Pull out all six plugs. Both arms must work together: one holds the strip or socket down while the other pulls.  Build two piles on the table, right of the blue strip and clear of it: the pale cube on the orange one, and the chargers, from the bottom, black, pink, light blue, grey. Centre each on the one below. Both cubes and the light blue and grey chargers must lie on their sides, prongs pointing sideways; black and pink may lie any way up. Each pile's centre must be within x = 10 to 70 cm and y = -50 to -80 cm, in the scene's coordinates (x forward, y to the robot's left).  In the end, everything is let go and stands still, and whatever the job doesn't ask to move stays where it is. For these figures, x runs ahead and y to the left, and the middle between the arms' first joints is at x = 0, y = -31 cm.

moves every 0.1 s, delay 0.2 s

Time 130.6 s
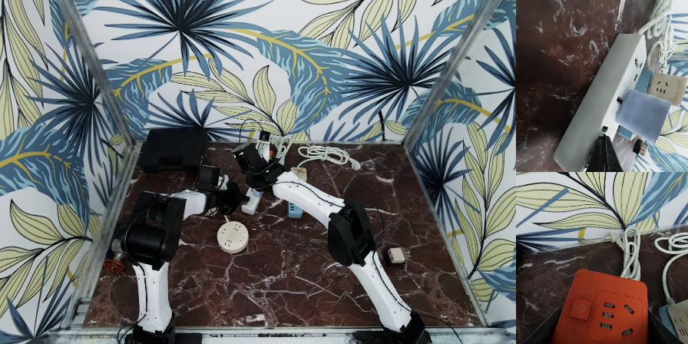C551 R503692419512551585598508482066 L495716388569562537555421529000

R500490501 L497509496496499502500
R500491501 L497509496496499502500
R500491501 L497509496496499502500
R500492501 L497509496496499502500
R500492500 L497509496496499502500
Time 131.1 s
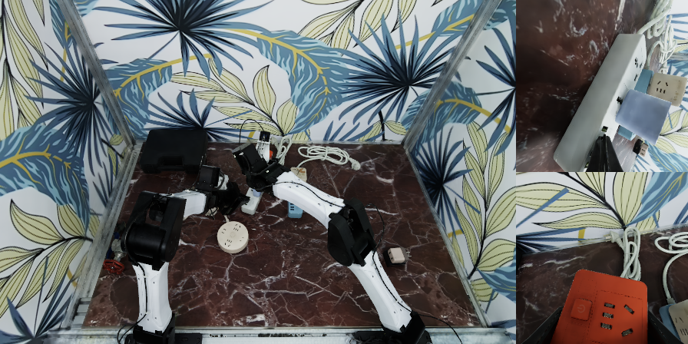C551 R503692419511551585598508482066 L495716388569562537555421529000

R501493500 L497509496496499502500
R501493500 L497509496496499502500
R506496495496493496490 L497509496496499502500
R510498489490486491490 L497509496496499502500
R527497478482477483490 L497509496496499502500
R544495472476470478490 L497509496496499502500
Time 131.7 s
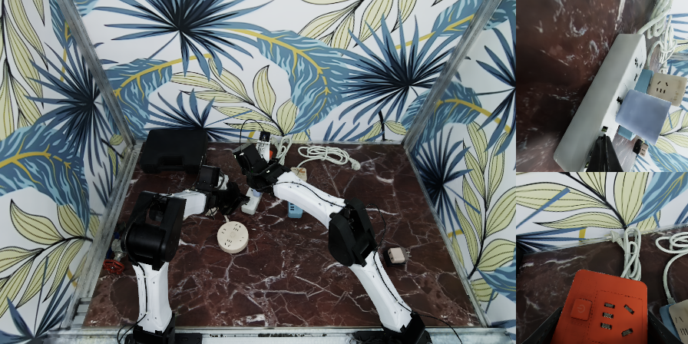C551 R504692418510552585599507484066 L495716388569562537555421529000

R560496464471467474490 L497509496496499502500
R565496461468465472490 L498509496496499502500
R565500457467463472490 L497509496496499502500
R564507451464461471490 L497509496496499502500
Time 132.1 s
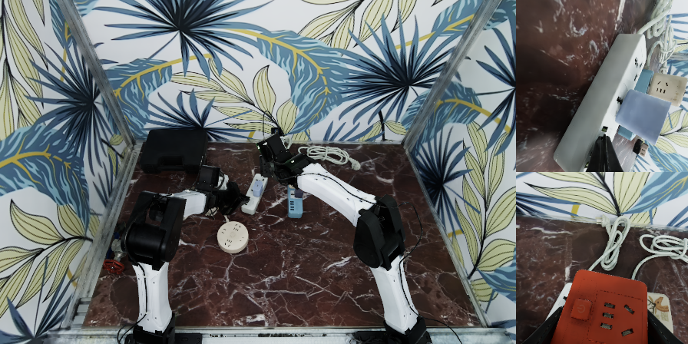C551 R522686410502569572599487510066 L495716388569562537555421529000

R563508450463461471490 L497509496496499502500
R562502451464461472490 L497509496496499502500
R561499457467462474490 L497509496496499502500
R561503460469462475490 L497509496496499502500
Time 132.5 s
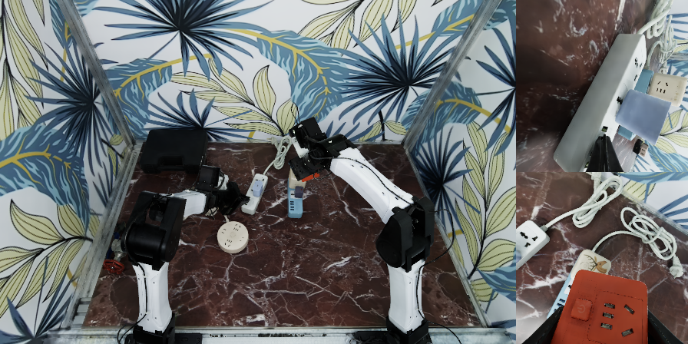C551 R544684399504587550584471545066 L495716388569562537555421529000

R563520461468462474490 L497509496496499502500
R563533463467463473490 L497509496496499502500
R565540463466463473490 L497509496496499502500
R568543463464463471490 L497509496496499502500
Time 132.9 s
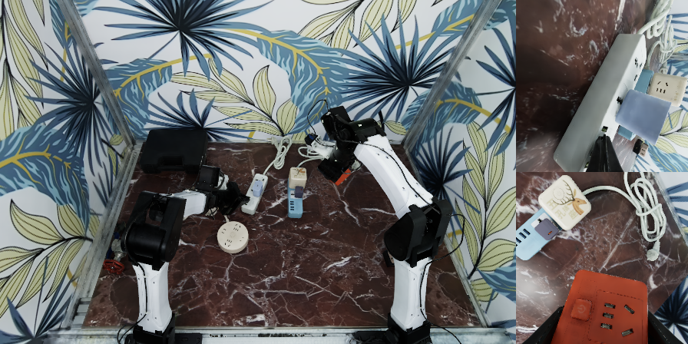C551 R563681392511593535563467570066 L495716388569562537555421529000

R571541463465463471490 L497509496496499502500
R571536466466464471490 L497509496496499502500
R570534466467466472490 L497509496496499502500
R567529469469467473490 L497509496496499502500
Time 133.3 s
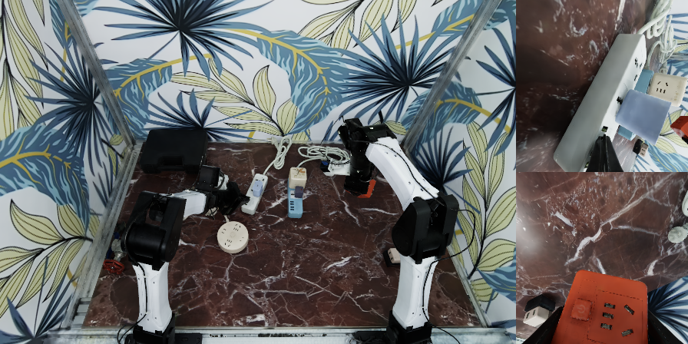C551 R585693383528595513530478593066 L495716388569562537554421529000

R555530473473472477490 L497509496496499502500
R544531477476477481490 L497509496496499502500
R526534483481484486490 L497509496496499502500
R513537487484488490490 L497509496496499502500
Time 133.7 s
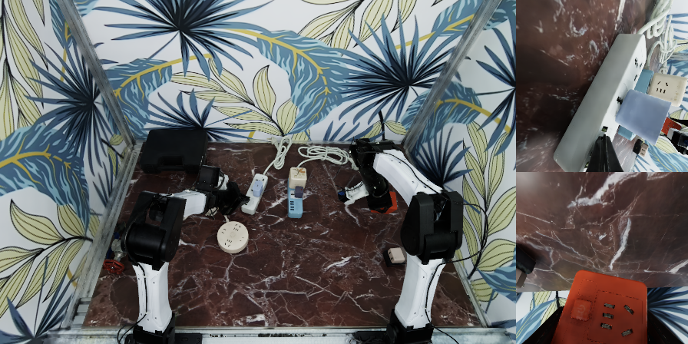C551 R606703375548588501502498600066 L495716388569562537554421529000

R506533488486492494490 L497509496496499502500
R504533486485494495490 L497509496496499502500
R504529484484496496490 L497509496496499502500
R503526481484497496490 L497509496496499502500
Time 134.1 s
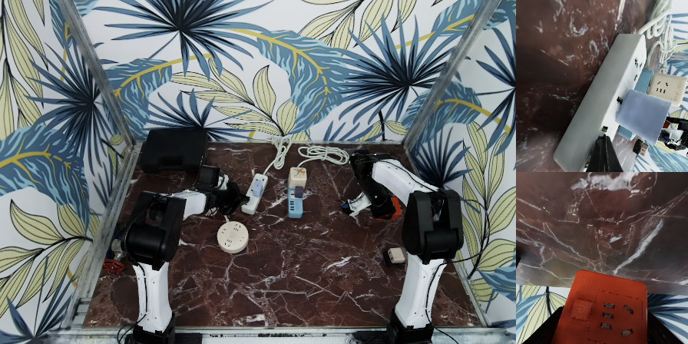C551 R610710374554584501493503600066 L495716388569562537554421529000

R503520481484497497490 L497509496496499502500
R503516481485497497490 L497509496496499502500
R503515481485497497490 L497509496496499502500
R503515481485497497490 L497509496496499502500
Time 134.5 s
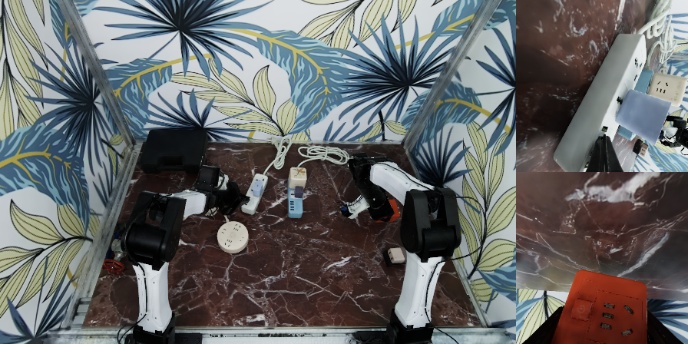C551 R611713374555584501492504600066 L495716388569562537554421529000

R503515480485497497490 L497509496496499502500
R503515480485497497490 L497509496496499502500
R503513481486498497490 L497509496496499502500
R502508485489498498490 L497509496496499502500
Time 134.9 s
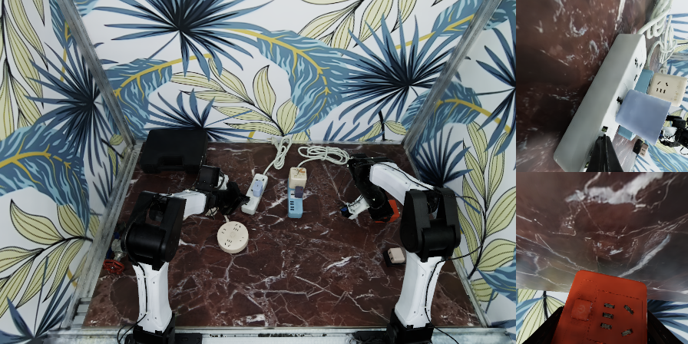C551 R611715373555583499492507599066 L495716388569562537554421529000

R501502490493499499490 L497509496496499502500
R500498494496499499490 L497509496496499502500
R500498497 L497509496496499502500
L497509496496499502500
